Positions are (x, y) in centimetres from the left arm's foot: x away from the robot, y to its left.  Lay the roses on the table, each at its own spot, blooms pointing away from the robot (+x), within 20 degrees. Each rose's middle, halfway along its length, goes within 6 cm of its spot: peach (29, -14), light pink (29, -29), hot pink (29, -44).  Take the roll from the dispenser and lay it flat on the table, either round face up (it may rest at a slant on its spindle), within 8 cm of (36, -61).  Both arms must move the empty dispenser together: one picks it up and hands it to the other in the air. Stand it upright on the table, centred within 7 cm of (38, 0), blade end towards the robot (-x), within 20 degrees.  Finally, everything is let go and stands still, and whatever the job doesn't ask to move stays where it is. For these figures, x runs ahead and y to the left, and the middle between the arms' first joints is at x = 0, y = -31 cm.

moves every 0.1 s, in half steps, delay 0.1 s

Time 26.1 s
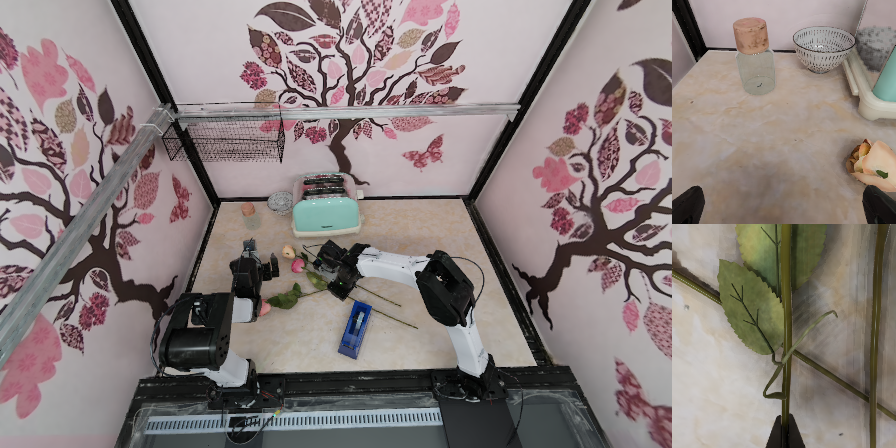C550 R503712355484598511558500582002 L433698379487538592599504513095

R489478508503500506499
R494498503
R497508501
R501514498
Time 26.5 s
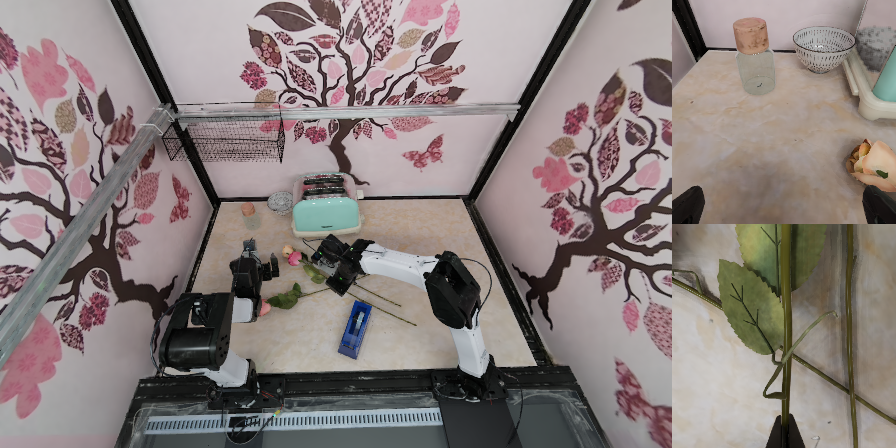C550 R501707356480597514558500582002 L433698379487538592599504513095

R501514498
R501514498
R501512498
R501512498
R501512498
R501512498
R501512498
R501510498
R500506500
hold
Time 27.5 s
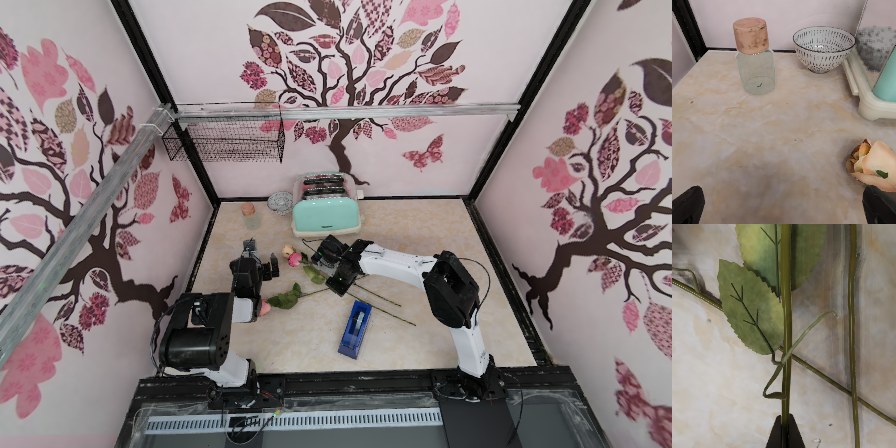C550 R501708356481597513558500582002 L433698379487538592599504513095

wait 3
R510492503500504500499 L509502500497496498500
R521482507500510500499 L516502500493492496500
R540462515500522500499 L532504500487482490500
R559442521500532500499 L540500502484474487500
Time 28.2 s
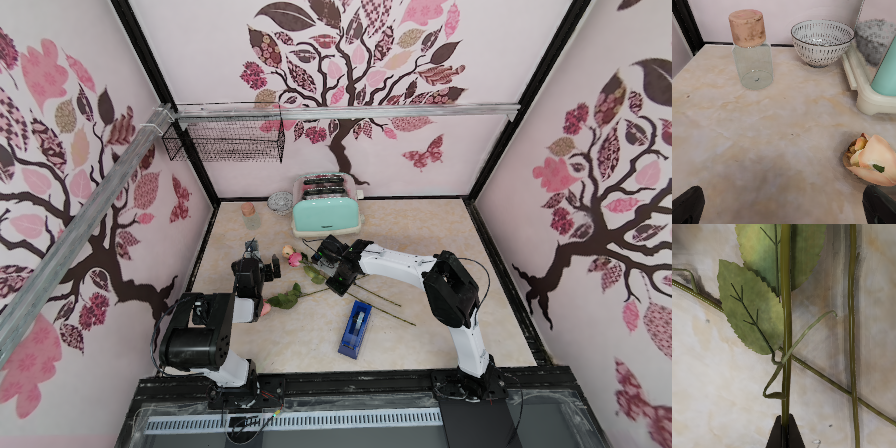C550 R502709357482597513560500580002 L436700378487542590599503513095

R562432521502534501499 L532494504486470488500
R568424522503542502499 L531502497481460485500
R575428521506548501499 L535512490473454483500
R583452519504554500499 L547516490470450481500
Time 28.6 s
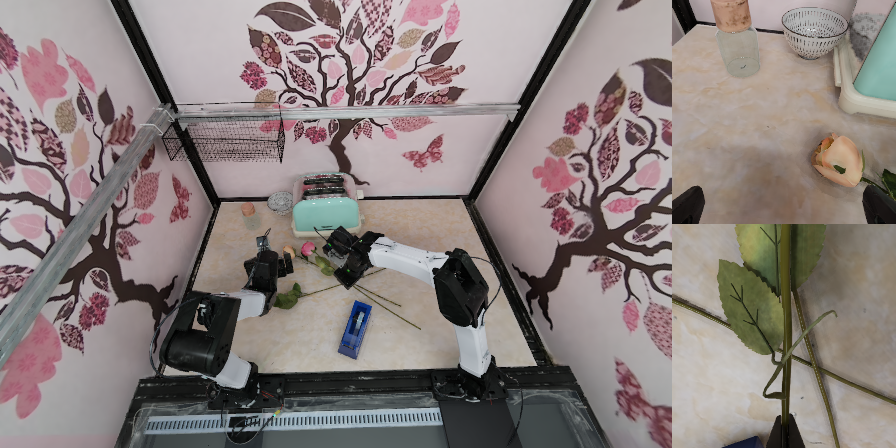C550 R511702361483597515573502568002 L446699380481550585597497523095

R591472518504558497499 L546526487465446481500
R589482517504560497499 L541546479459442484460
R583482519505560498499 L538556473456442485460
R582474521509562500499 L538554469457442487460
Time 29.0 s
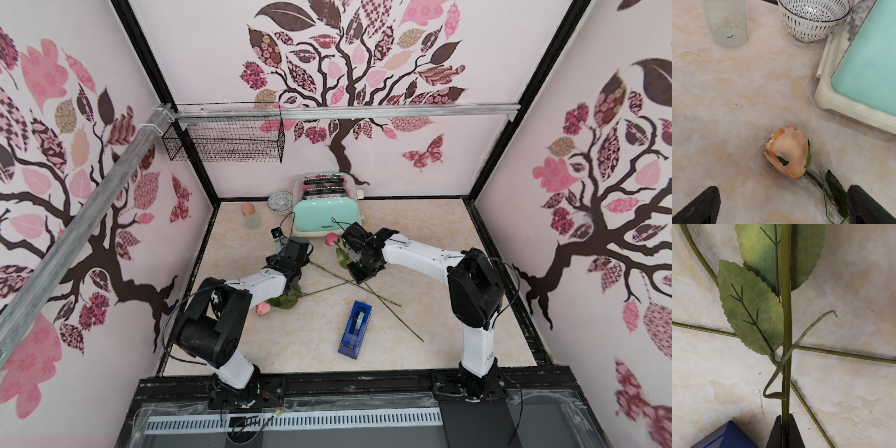C550 R524704362491598516589500545002 L460700383473564572590490543056

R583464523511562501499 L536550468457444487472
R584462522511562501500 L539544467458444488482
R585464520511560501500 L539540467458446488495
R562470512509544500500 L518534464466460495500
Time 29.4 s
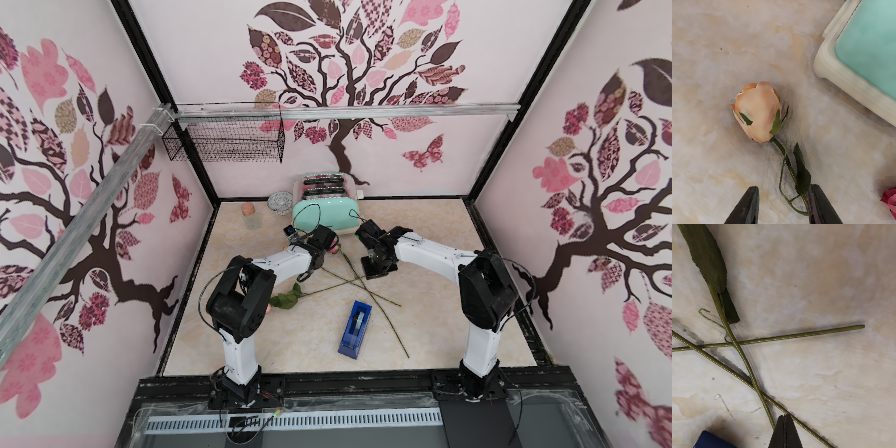C550 R536702365496598520598500518000 L472704385467578553576489564029

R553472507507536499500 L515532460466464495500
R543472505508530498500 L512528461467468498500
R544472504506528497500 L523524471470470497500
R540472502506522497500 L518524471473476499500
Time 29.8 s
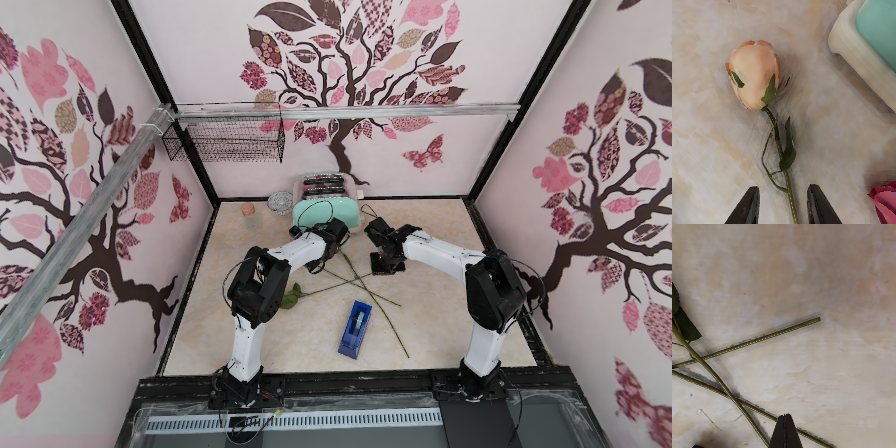C550 R541702367499598521600500503000 L478706385465585540565491575028

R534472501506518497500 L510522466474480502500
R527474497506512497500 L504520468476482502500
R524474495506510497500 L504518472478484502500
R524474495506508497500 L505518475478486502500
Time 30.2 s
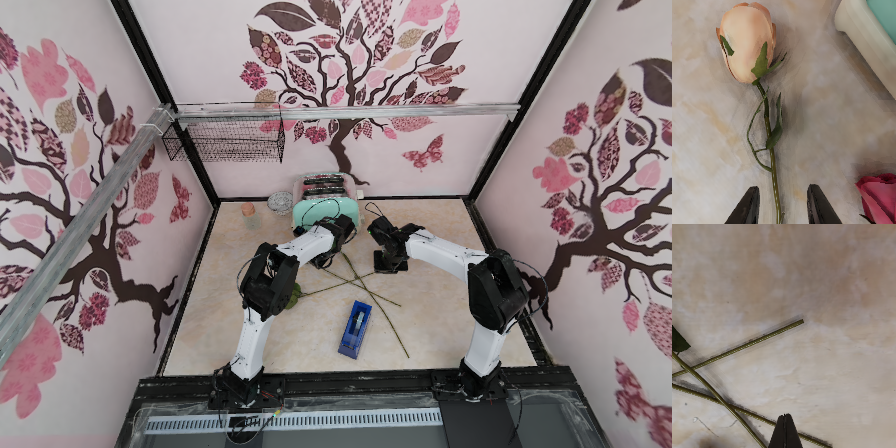C550 R543702367500598521600500498000 L481707384466588532558493581028

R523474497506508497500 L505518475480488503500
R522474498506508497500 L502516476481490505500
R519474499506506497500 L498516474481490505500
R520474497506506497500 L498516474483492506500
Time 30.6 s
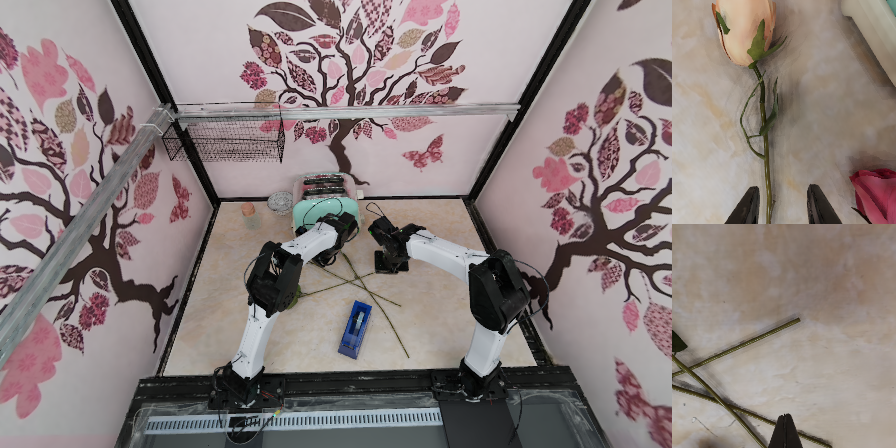C550 R543701367500598521600500496000 L484708384467590527554495584028

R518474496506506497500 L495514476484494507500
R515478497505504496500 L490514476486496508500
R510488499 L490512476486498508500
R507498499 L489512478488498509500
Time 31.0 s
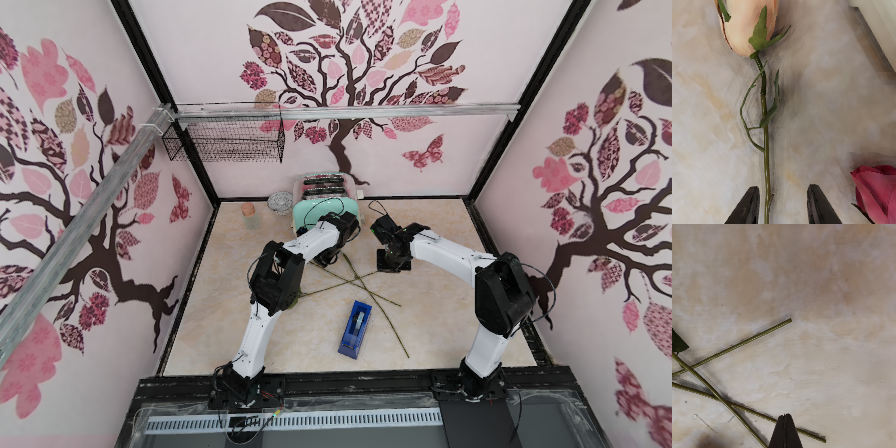C550 R545698367502597524600499494000 L485708384467591525553496585028

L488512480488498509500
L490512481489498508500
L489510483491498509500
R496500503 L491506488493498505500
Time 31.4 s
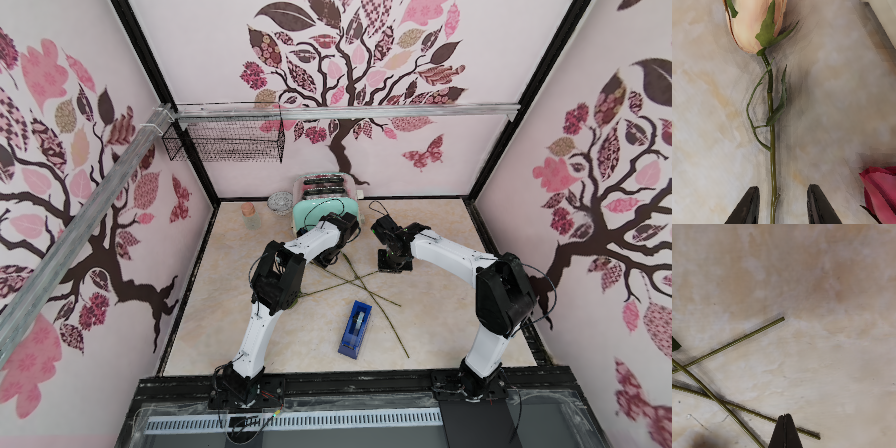C550 R546698366503597523600498494000 L484710382465591521552500585028

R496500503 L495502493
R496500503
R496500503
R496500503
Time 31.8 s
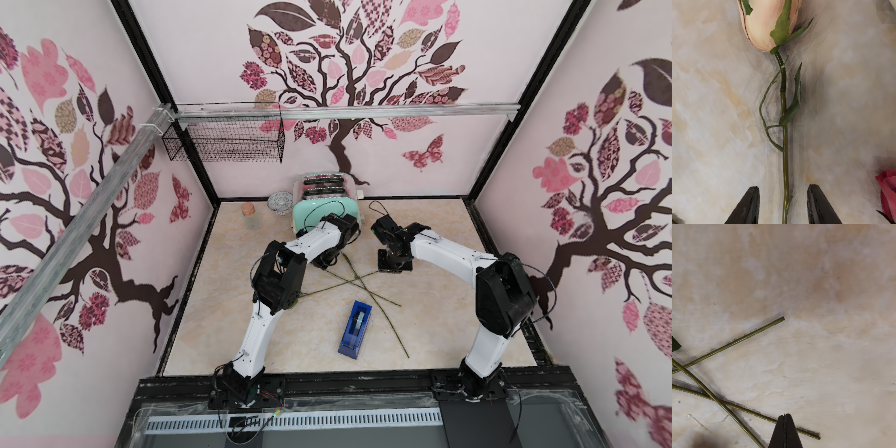C550 R546698366503597523600498494000 L483710381464591519552503585028

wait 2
R490504501501494503500 L488488509
R483508502502488501500 L476478514
R464518498503474502500 L458460522
R449528497505462503500 L440446530
R453528494503466502500 L448450524
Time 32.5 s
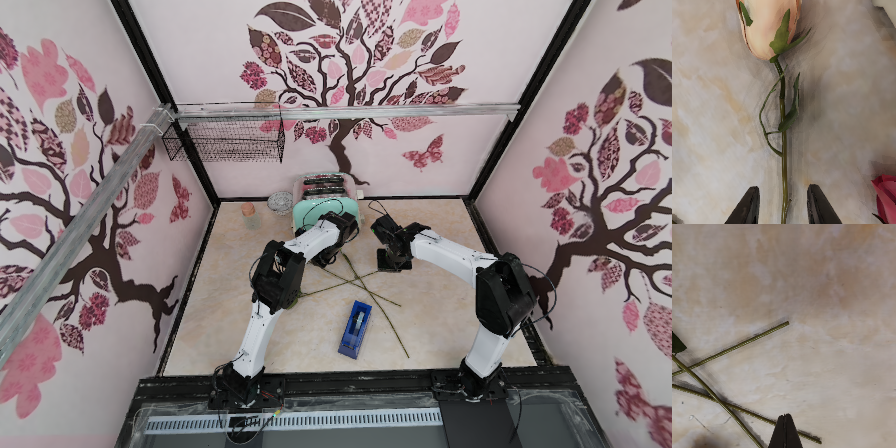C550 R543698368501596527600499500000 L480708383464591518551503586028

R447540489502460501500 L463454516
R442548488500454500500 L480458507503506499500
R436554487500448500516 L488458505504506500500
R437552486500448500516 L494460506505506498500
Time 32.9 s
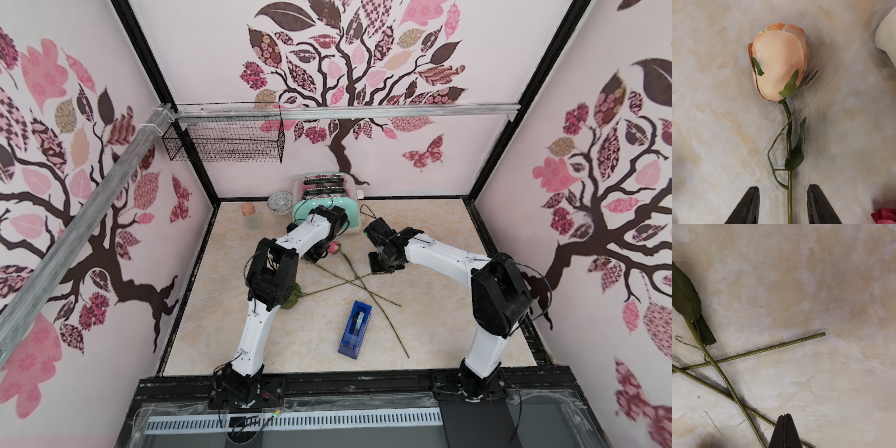C550 R536701368495596529598499519004 L475706385463591517551505586028

R443544487502454501512 L494462506506504497500
R461534488501468503500 L494464506506504497500
R466532488499472502500 L494464506508504498500
R470532488497474501500 L494464506508504498500
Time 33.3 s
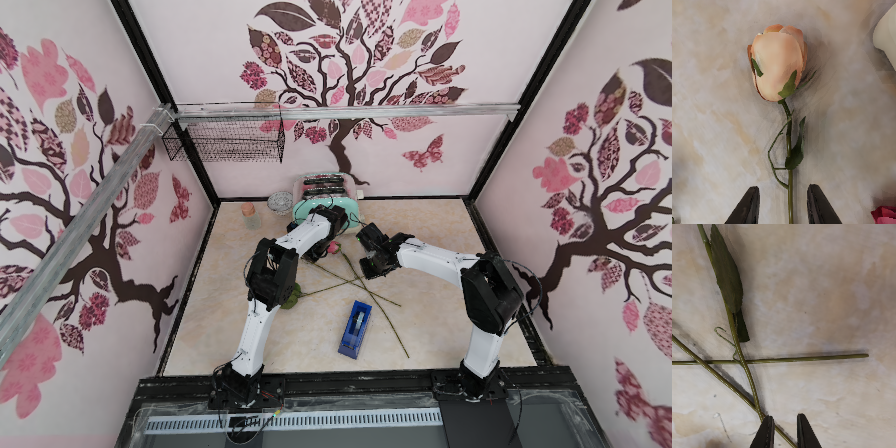C550 R530704368489595530594500535016 L475706385463591517552505585028

R471534486498474499500 L494468506506502497500
R469534485497476501500 L494480503
R469530485497478501500 L495498502
R474530485497480501500 L498506499
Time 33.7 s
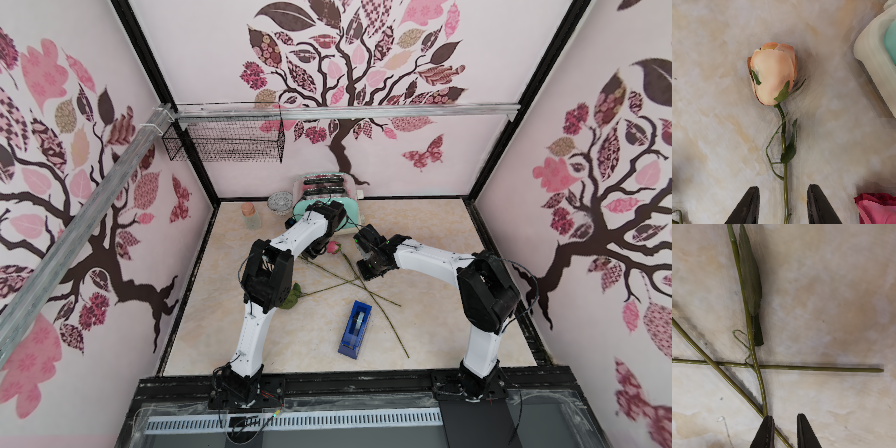C550 R527705368487595530590499543016 L475701386465591520552501585028

R477530485497482501500 L499508497
R476528486497482501500 L501508498
R481528485497484501500 L501508498
R485528485496488500500 L501508498
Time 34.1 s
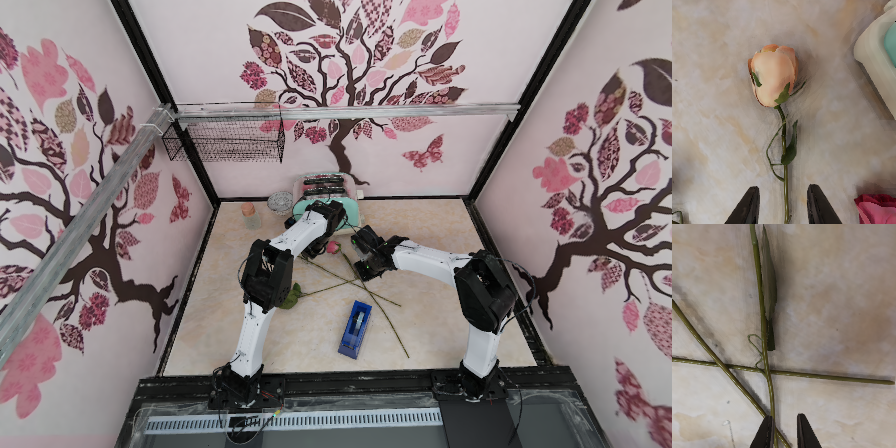C550 R525706368485594530588499548016 L475701386465591520553501585028

R488526484496490500500 L501506498
R491526483496492500500 L501508498
R491526483496492500500 L501508498
R491526483494492499500 L501506498
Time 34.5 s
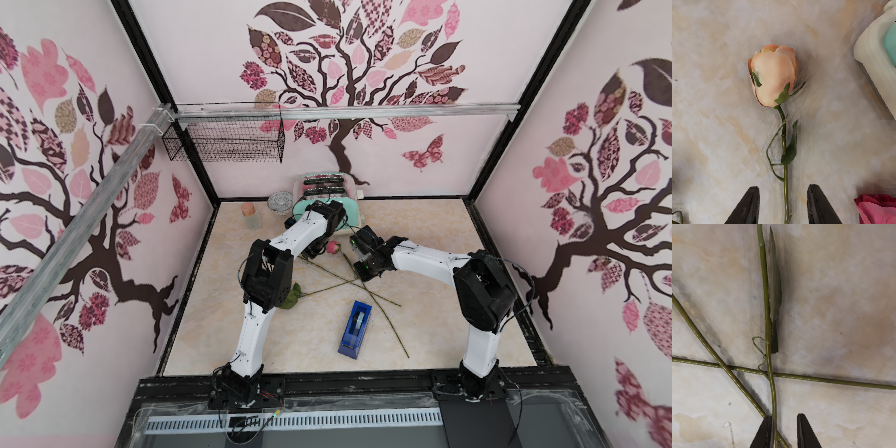C550 R525706368484594530587499549016 L475701386465591520553501585028

R493524484494494499500 L500506500
R496514491 L500506500
R497506496 L500506500
L500506500
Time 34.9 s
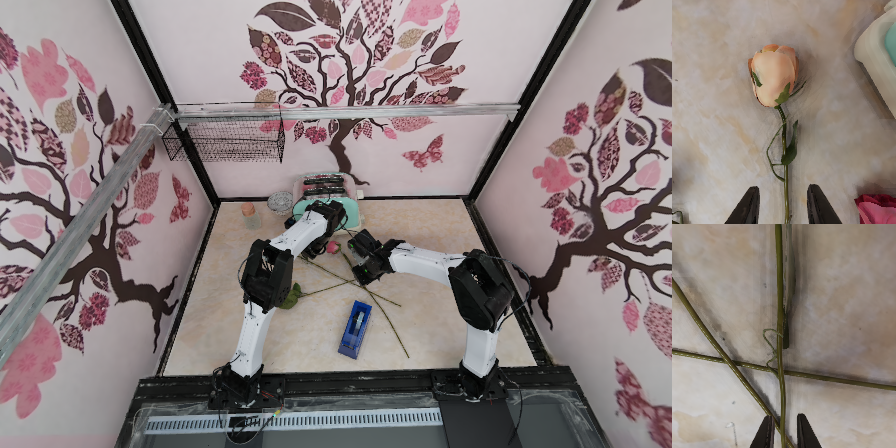C550 R524709366484595527586500552016 L475701386465591520553501585028

L500506500
L500506500
L500506500
R499510502 L500506500
R499522502 L500506500
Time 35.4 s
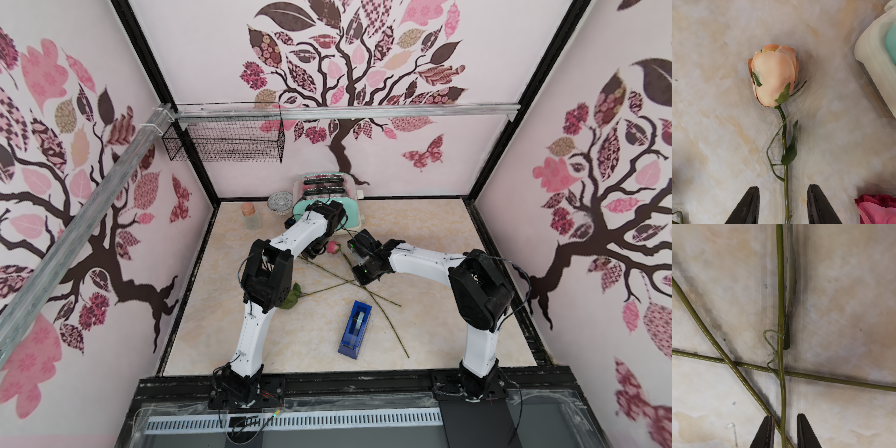C550 R523710366484595527586500552016 L475701386465591520553502585028

R497534501
R498538499
R497534501
R495526504
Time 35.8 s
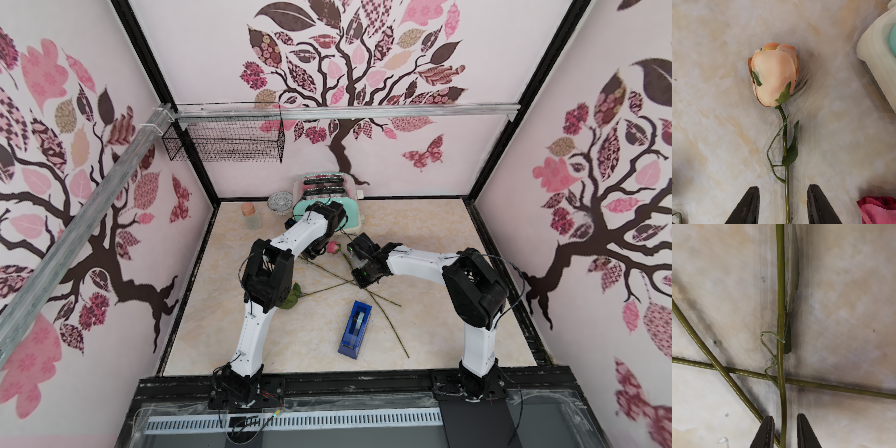C550 R524715366485595526585499552016 L475702386464591520553502585028

R495516504
R496514503
R496514503
R497518501
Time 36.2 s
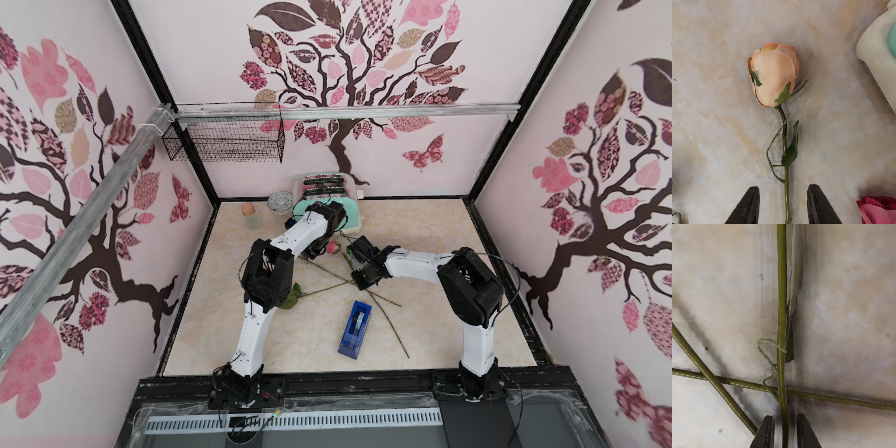C550 R523718366484595527585500552016 L475702386464591520553502585028

R498518499
R501514498
R500508500
R501508498
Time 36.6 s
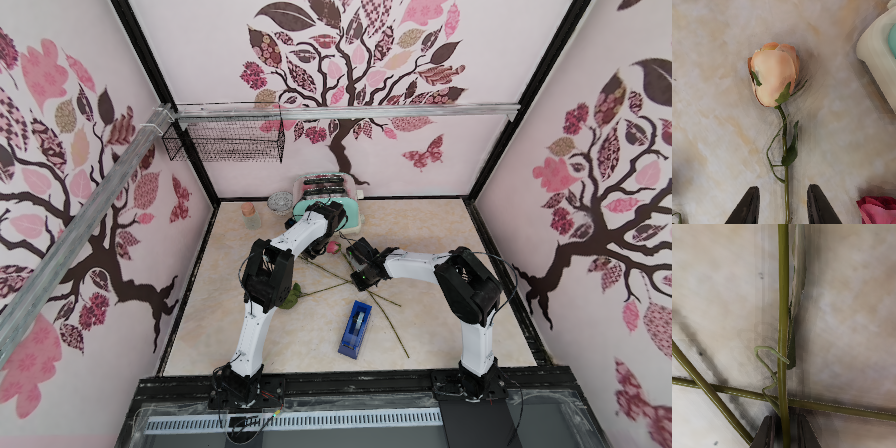C550 R523720367484595527585500552016 L475702386464591520553502585028

R501508498
R502508497
R502508497
R503508495
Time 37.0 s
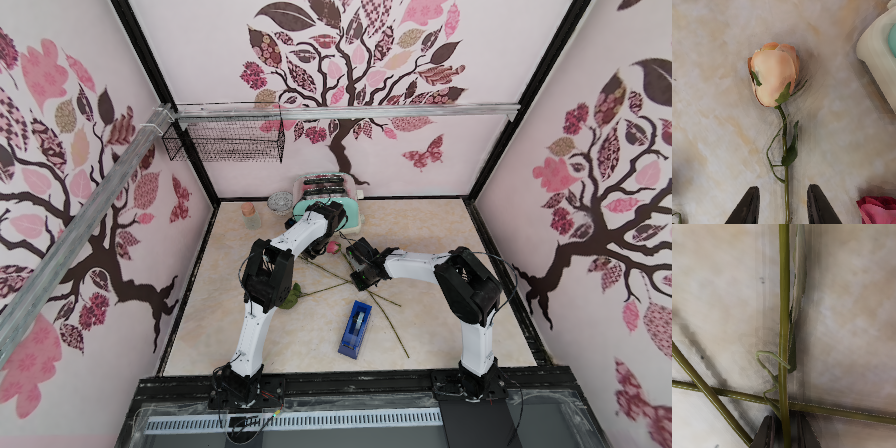C550 R523720367483595528585500552016 L475702386464591520553502585028

R503508495
R503508495
R505508496
R505506496
R505506496
R505506496
R505506496
R505506496
R506504494
R506502494
R507502492
R507500492
R507500492498498499485
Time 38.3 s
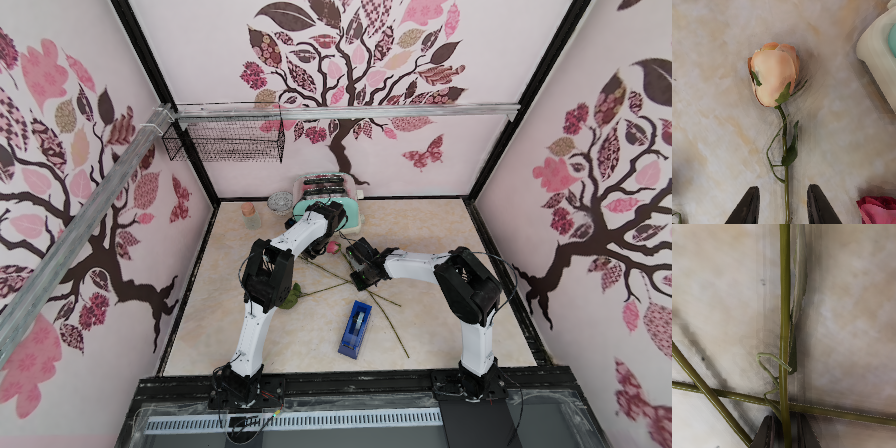C550 R522720367483594528585500552016 L475702386464591520553502585028

R507500492498498499485
R511502492
R515502494
R515502494
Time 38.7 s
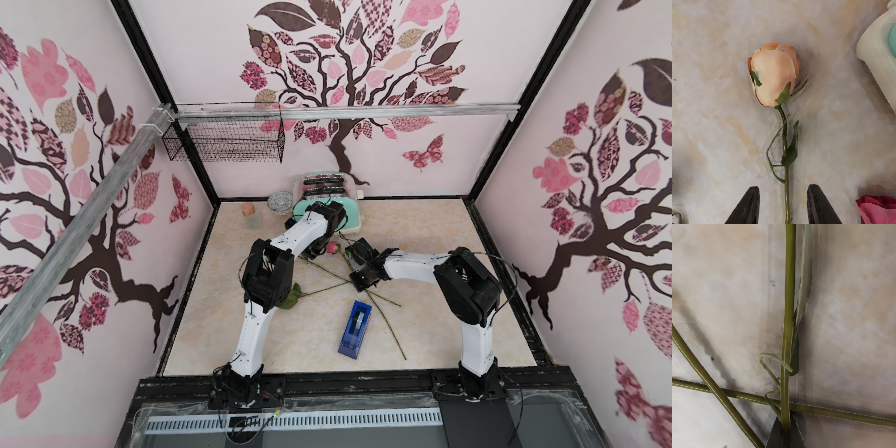C550 R521720367481594528585501553003 L475702386464591520553502585028

R515502494
R515488494
R515474494
R515448494
R514424496
R510418499
R508418502
R502430508506502501499
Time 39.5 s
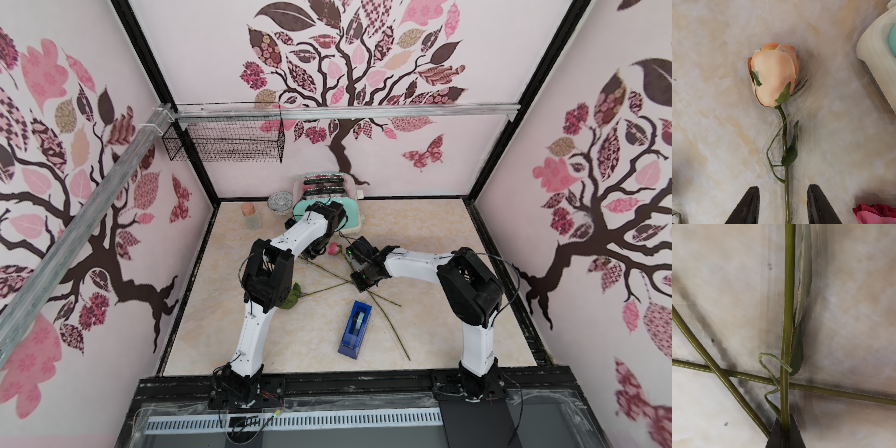C550 R524717364485596523585500553003 L475702386464591520553502585028

R497434514509502505499
R495436518510500506499
R492438518512500507499
R491438520512500507499
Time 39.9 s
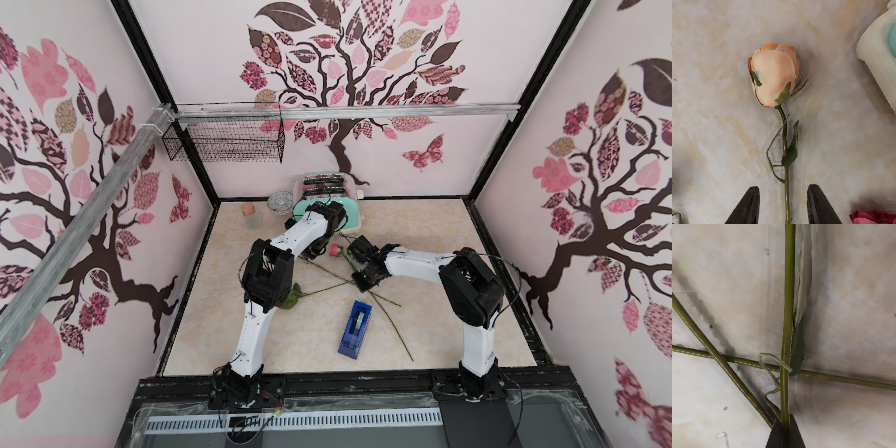C550 R524716363487597522585500553003 L475702386464591520553502585028

R491438520512500507499
R491442520513502510499
R490454522513500510499
R493474517509500505499
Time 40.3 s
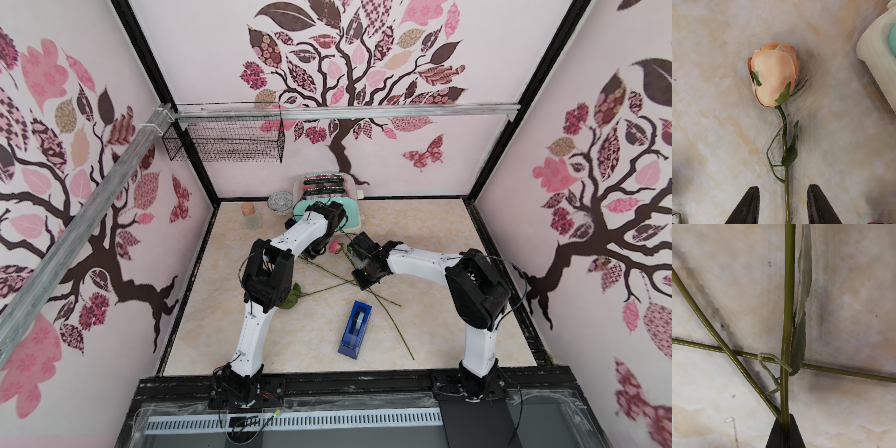C550 R524710364484596525585500553003 L475702386464591520553502585028

R495494513
R498504508
R501508503
R501508503
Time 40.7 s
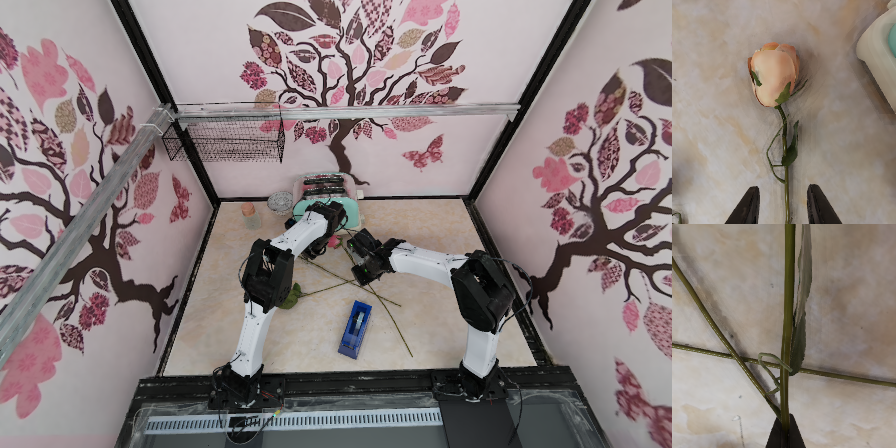C550 R523708366483595527585500553003 L475702386464591520553502585028

R499508502
R499508502
R498508499
R500508500
R500508500
R501508498
R501508498
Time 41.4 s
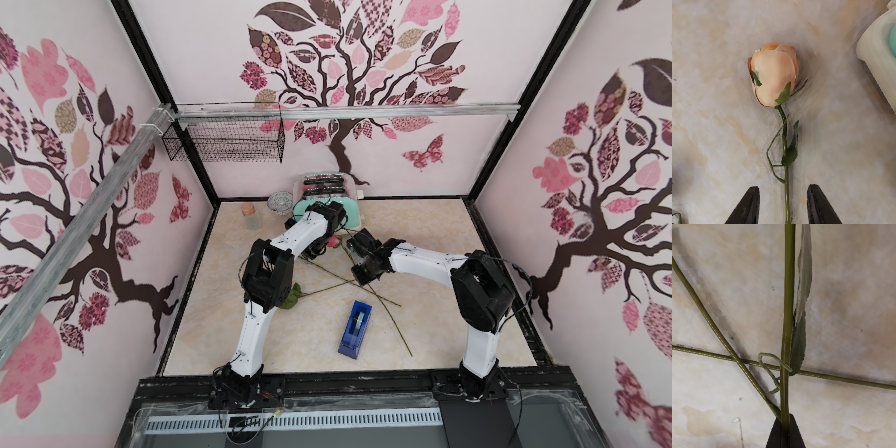C550 R523708366483595527585500553003 L475702386464591520553502585028

R501504498
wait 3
R518504501500506500499
R533506502500512500499
R563510503500522500499 L507506495
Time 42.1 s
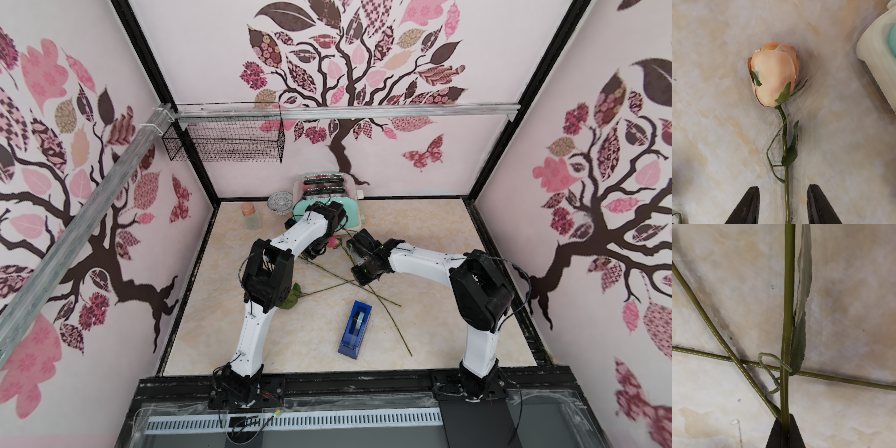C550 R524709366484595527585500552003 L475702386464591520553502585028

R586508502500528500499 L516514493
R591498505503532504499 L519520490
R588484510506534506499 L532530488
R579482514508534507499 L540538486
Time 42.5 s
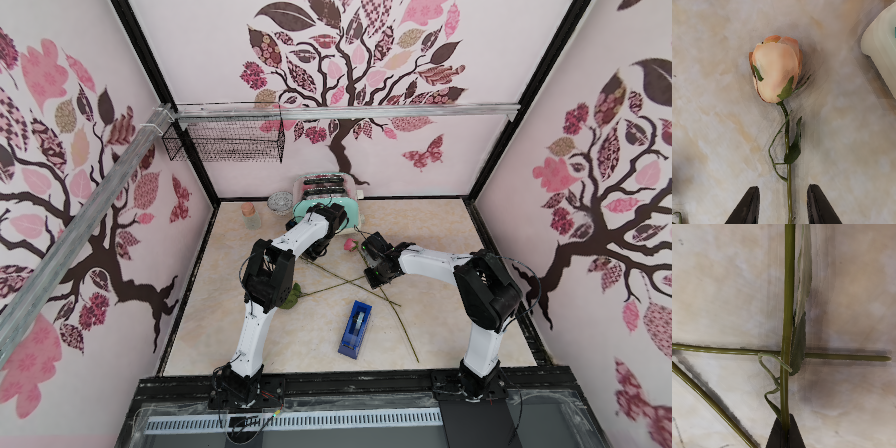C550 R538714366490596526592499539003 L476703384464591520553503585028

R574486511509530505499 L540542486
R561490506507526504499 L532538488
R547496501505520503499 L522526494503494499500
R537498503507516504499 L514516499503494499500
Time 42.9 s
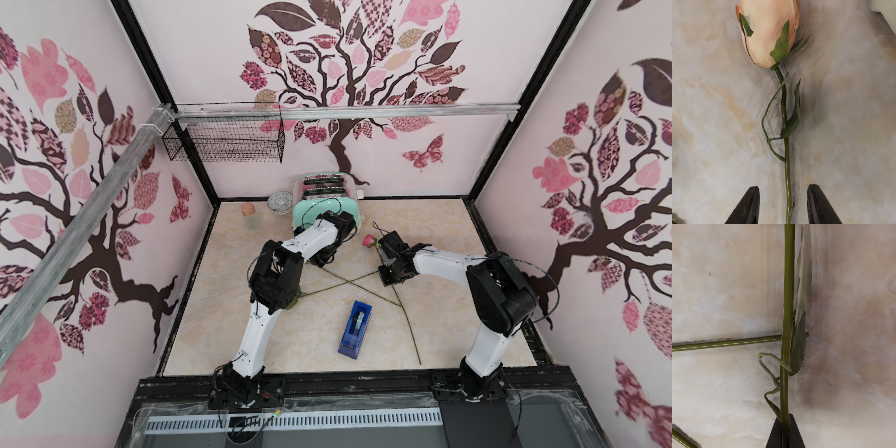C550 R549715367494596528596499527002 L482709382464591519554503584028

R530498503507514504499 L509512500503494499500
R529498502507514504499 L509508500
R520492504507512504499 L509506500
R517490503505510503499 L509506500
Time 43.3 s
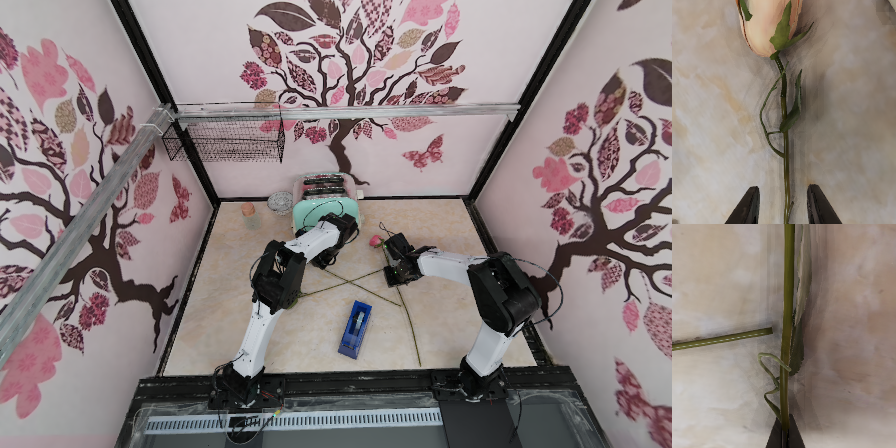C550 R553717368495595529598499522002 L483710381464591519552503585028

R514494499503508502499 L506506501
R511500497503506502499 L503506502
R509506496503504502499 L503504502
R507508495 L503502502
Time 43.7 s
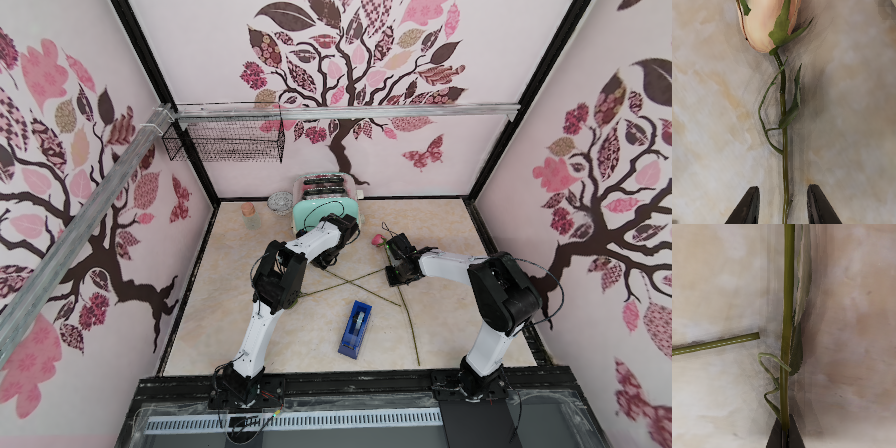C550 R554718368495595530598499520002 L483711381464591519552503585028

R507504495 L503504502
R507502495
R508500493
R508500493 L503496504
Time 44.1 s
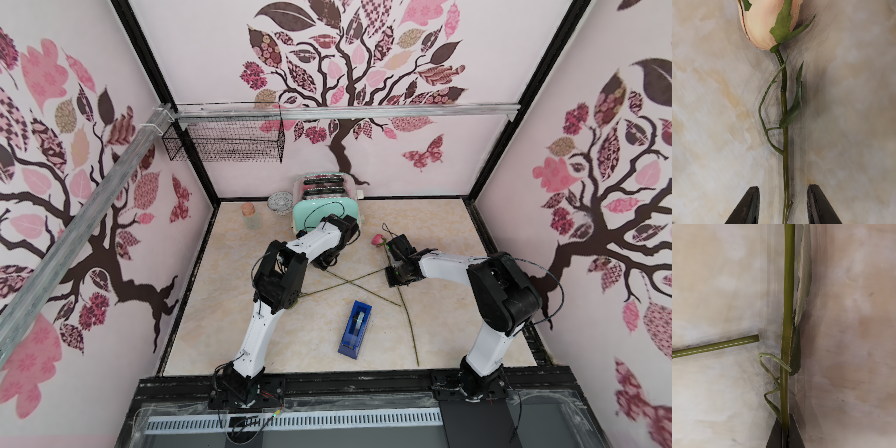C550 R553719369494595532598499520002 L483712381463591519551503586028

R508502493 L501496503
R508500493 L501494503
R507498492 L501496503
R506496494 L501496503
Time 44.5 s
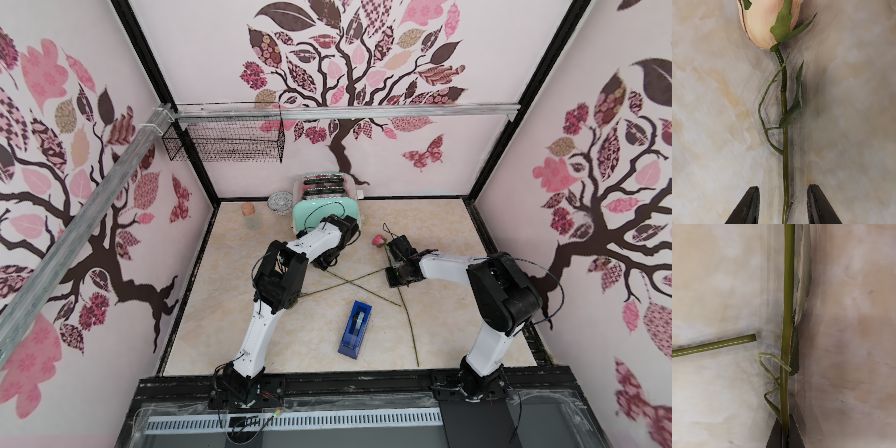C550 R554719368494595532598500520002 L483712381463591519551503586028

R506496494 L501496503
R505496496 L501496503
R502498497 L501496503
L502496501
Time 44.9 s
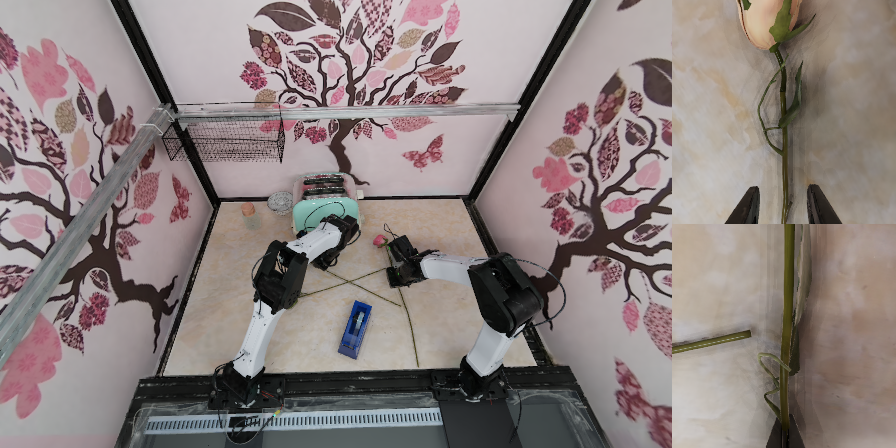C550 R555719368495595531598500519002 L483711381463591519551503586028

hold
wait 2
R498500499500500500527
R498500499500500500527
R497498501500500500518
